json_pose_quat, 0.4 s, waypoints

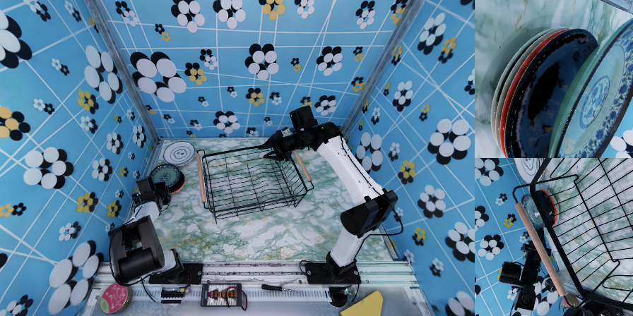R 359 -41 321, 20 76 -62, -34 -54 -77, 37. L 341 409 81, 74 9 -67, 66 12 75, 4. Camera -134 56 882, 64 1 -77, 0 -100 -1
{"right": {"position": [0.359, -0.041, 0.321], "rotation": [0.436, -0.877, 0.202, -0.013], "gripper": 0.037}, "left": {"position": [0.341, 0.409, 0.081], "rotation": [0.278, 0.593, 0.694, 0.300], "gripper": 0.004}}

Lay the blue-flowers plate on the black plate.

{"right": {"gripper": 0.038}, "left": {"position": [0.342, 0.404, 0.052], "rotation": [0.302, 0.626, 0.674, 0.251], "gripper": 0.000}}
